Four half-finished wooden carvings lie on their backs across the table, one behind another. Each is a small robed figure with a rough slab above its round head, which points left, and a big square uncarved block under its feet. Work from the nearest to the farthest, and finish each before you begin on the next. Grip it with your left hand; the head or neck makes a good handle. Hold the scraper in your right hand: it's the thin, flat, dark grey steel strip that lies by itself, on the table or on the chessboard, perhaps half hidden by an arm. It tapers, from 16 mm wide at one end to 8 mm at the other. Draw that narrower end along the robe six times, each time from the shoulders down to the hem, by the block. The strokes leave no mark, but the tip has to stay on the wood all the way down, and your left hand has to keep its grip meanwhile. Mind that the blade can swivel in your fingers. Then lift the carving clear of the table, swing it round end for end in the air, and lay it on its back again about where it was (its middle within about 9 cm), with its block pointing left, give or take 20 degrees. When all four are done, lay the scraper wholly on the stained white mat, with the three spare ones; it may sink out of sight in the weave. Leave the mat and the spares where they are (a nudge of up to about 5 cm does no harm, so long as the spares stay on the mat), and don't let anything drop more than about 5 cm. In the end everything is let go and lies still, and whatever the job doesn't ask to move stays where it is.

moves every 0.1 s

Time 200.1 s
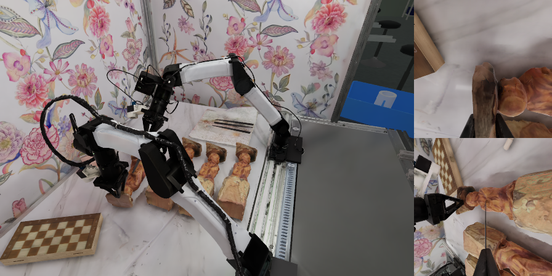C536 R440626425462572443522567570001 L424645380504600499518500598024

R516500551505512495500
R516499543505511495500
R514496536505509497500
R513483519504506500500
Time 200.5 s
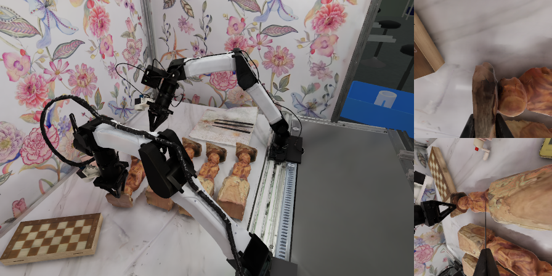C536 R443626435459574447529566569001 L424645380504600499518500598024

R513472508504503504500
R507475491504499504500
R501482476503496504500
R498490474502495503500
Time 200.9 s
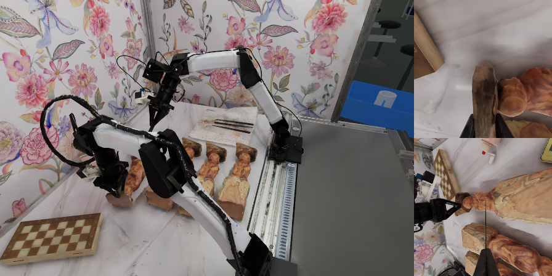C536 R443619433456573448525566571001 L424645380504600499518501598024

R494499465502494502500
R491510465502494500500
R490517468502494499500
R490522468502495498500
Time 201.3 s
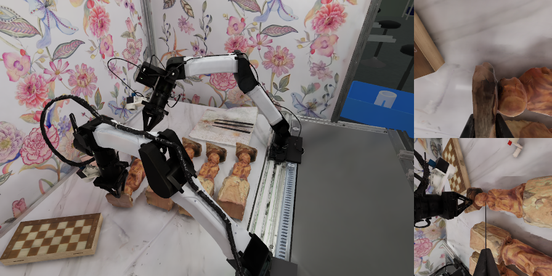C536 R441619420458571444516567573001 L424645380504600499518501598024

R490522467502495499500
R491517475502496499500
R493519489502499498500
R496522503502502496500
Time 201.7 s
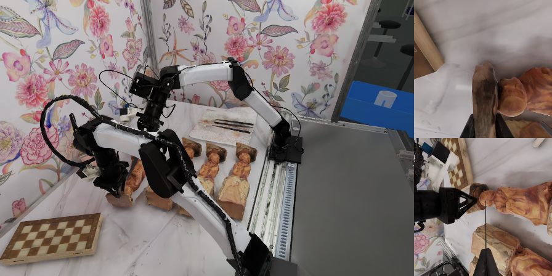C536 R439624411462572441512567574001 L424645380504600499518501598024

R500519516502504495500
R502517524502506494500
R505513536502508494500
R508506543502510495500
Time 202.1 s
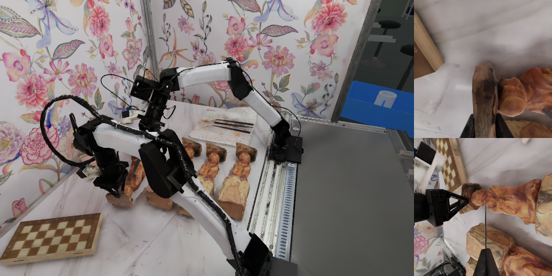C536 R439628415464572441516567572001 L424645380504600499518501598024

R511499547503511495500
R514499553505512494500
R514499554505513494500
R517500551505512494500
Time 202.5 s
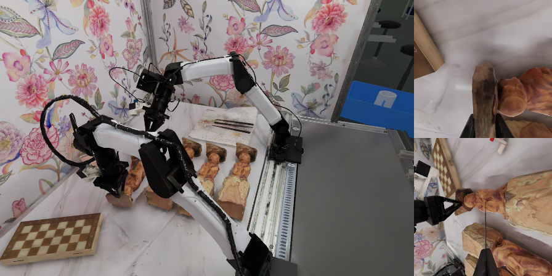C536 R441626428461573444524567570001 L424645380504600499518501598024

R517499544505511495500
R516496536504509496500
R514483519504505500500
R513472508504503504500
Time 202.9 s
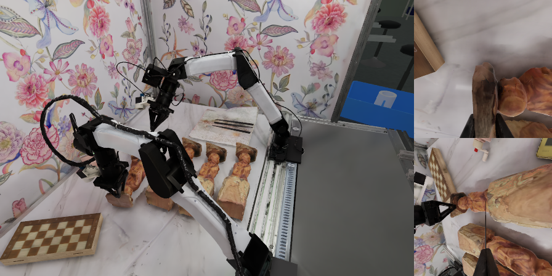C536 R443624436458574447529566569001 L424645380504600499518501598024

R507476491504499504500
R501482475503496505500
R498490473502495503500
R494498465502494502500
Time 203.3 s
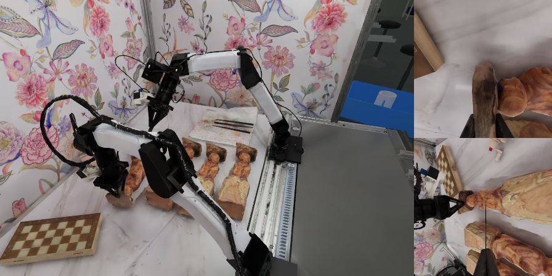C536 R443618429456572446522566571001 L424645380504600499518501598024

R490506465502494501500
R490514469502495500500
R490522468502495498500
R490523467502495498500
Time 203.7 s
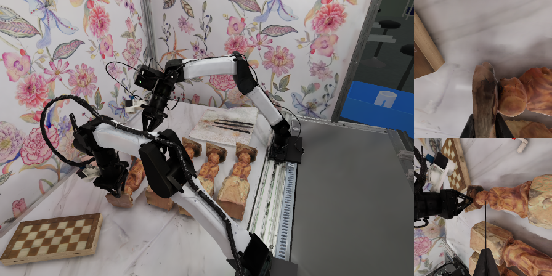C536 R440621417460571443515567573001 L424645380504600499518501598024

R489517475502496500500
R494520489502499497500
R497522503502502495500
R499518516502504495500
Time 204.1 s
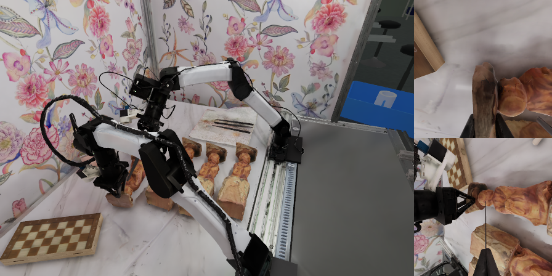C536 R439625411463572441513566574001 L424645380504600499518501598024

R502514524502506495500
R506509536502508494500
R509504543502510494500
R513499548504511495500
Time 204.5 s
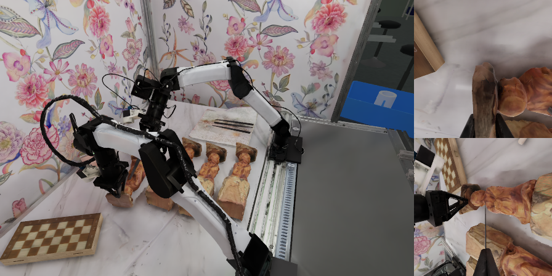C536 R439627418463572441518568571001 L424645380504600499518501598024

R515499553505512494500
R515500553505513494500
R515500551505512495500
R516499544505511495500
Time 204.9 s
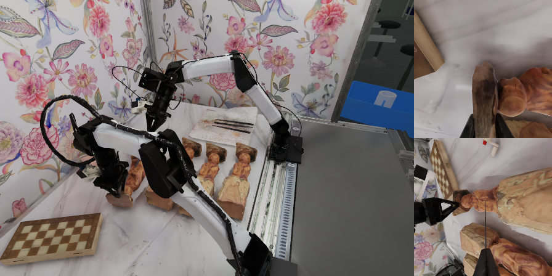C536 R442626432460573445527567569001 L424645380504600499518501598024

R515496536505509496500
R514483519504506500500
R514472507504503504500
R508475491504499504500
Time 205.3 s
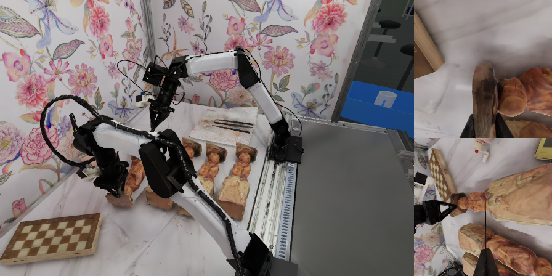C536 R444623436457574448529566570001 L424645380504600499518501598024

R500482476503496505500
R497490473502495503500
R494499466502494502500
R492508468502494500500
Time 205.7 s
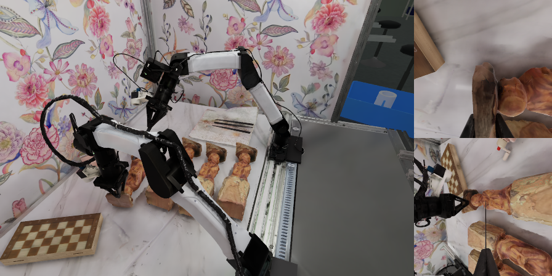C536 R443617426456571445519567572001 L424645380504600499518501598024

R491515472502495499500
R494515480502497498500
R496513484502498498500
R495510488502499499500
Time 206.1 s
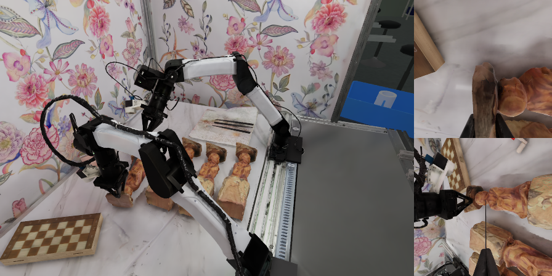C536 R441620418459572443515567573001 L424645380504600499518501598024

R495509489502499500500
R496511490
R496511492502499499500
R494510493
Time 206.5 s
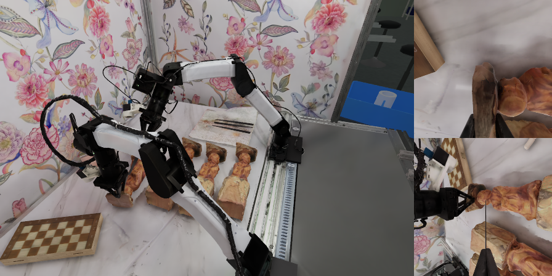C536 R440622415461572442514567573001 L424645380504600499518501598024

R494508494
R496509493502500499500
R496508493
R497507496
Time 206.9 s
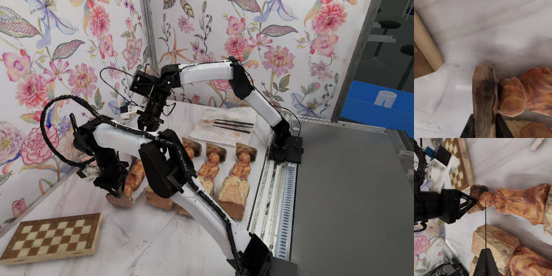C536 R439623412461571442512567574002 L424645380504600499518501598024

R499508499
R499507502
R499507502
R499507502
R499507502
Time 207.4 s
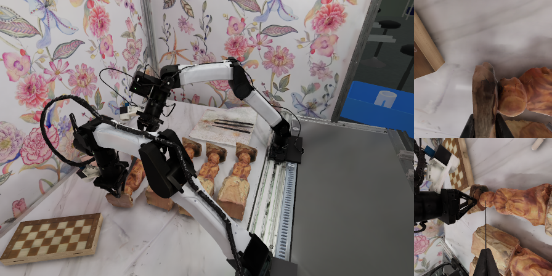C536 R438623412461572442512566574002 L424645380504600499518501598024

R500506502
R500504501
hold
hold
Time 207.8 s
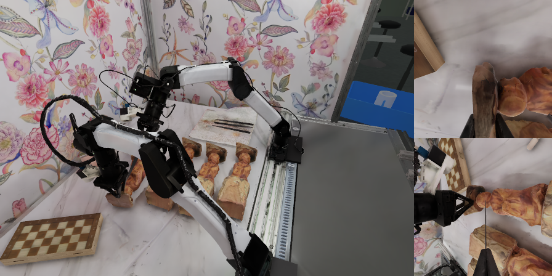C536 R438624413461573444514565575002 L424645380504600499518501598024

hold
hold
hold
hold
R499508501500500498500
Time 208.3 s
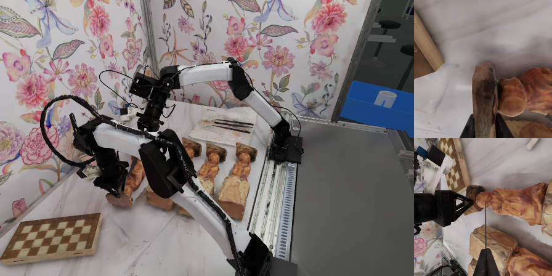C536 R438625413461573444514565575002 L424645380504600499518501598024

R498516503500500496500
R501516512500502495500
R504512520500503495500
R509504531500506496500
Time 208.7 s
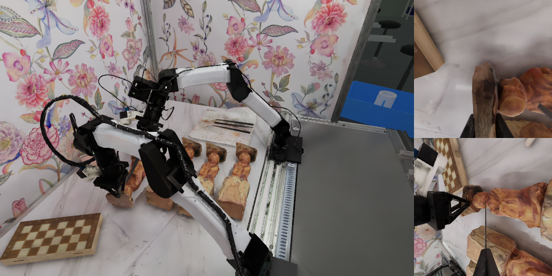C536 R438628413463573442515566574001 L424645380504600499518501598024

R513501541501508495500
R516499550502510494500
R516499556503512493500
R517500556504512493500
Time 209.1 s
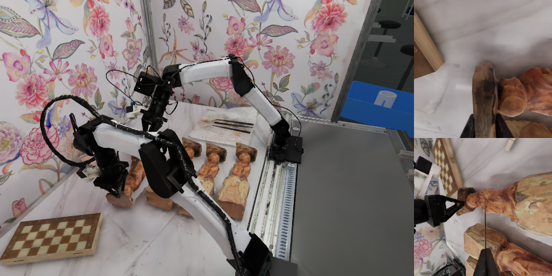C536 R440627424461572443522567570001 L424645380504600499518501598024

R519500553504511494500
R519499545505510495500
R518496538504508496500
R515483522504505500500
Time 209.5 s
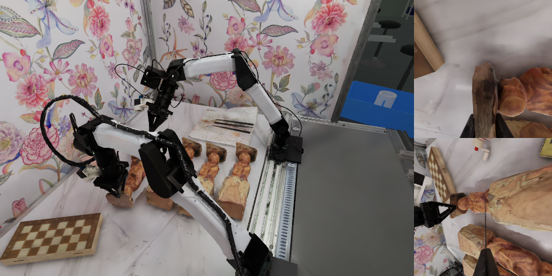C536 R442626434459574447530566569001 L424645380504600499518501598024

R514471509503502504500
R509474493503499505500
R503479478503495505500
R499486475502494505500
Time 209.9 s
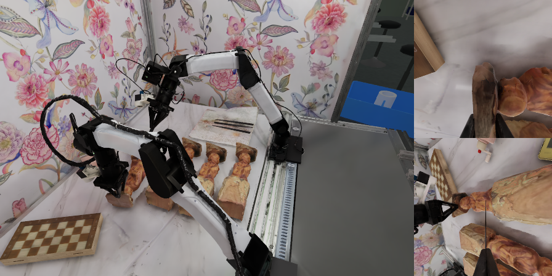C536 R443621433457574449527565571001 L424645380504600499518501598024

R495491465501492505500
R492502464500492503500
R490510468500493501500
R489515467500493501500
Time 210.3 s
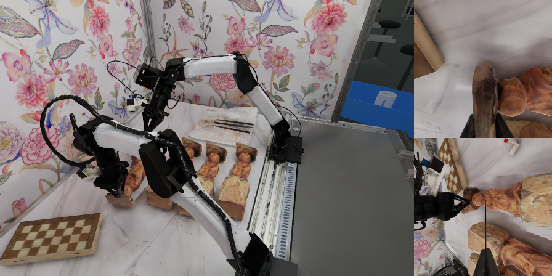C536 R440622419460573445518565574001 L424645380504600499518501598024

R489516467500493501500
R491511474500494501500
R494513488500497500500
R498516502501500497500
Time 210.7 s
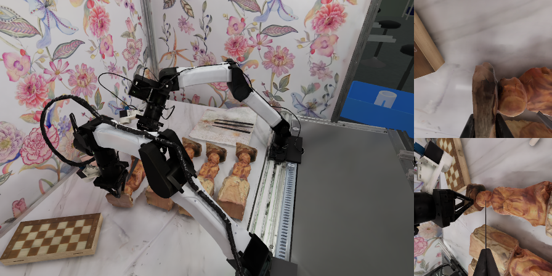C536 R438626411463573443514565574001 L424645380504600499518501598024

R501512516501502497500
R503511523501504496500
R507508535501506495500
R510501543501508496500
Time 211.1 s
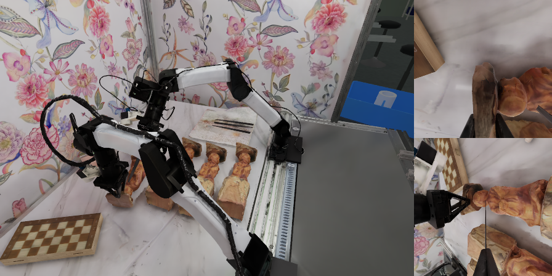C536 R439628415464572441517567572001 L424645380504600499518501598024

R514499551503510495500
R515499557504512494500
R516500557504512494500
R518500554504511494500
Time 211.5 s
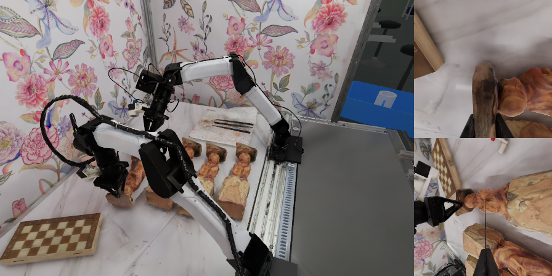C536 R440626427461573444525567570001 L424645380504600499518501598024

R518499546505510495500
R517496538504508496500
R516484521504505500500
R515471509504502504500
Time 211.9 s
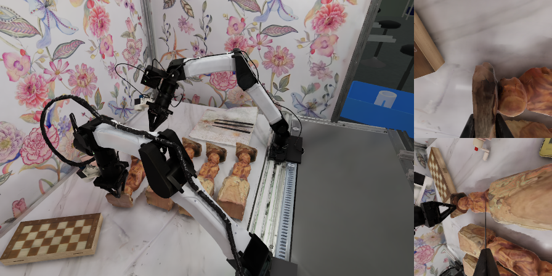C536 R443625435459574447530566569001 L424645380504600499518501598024

R509473493504499505500
R502479478503495506500
R499485474501494505500
R495491465500492505500
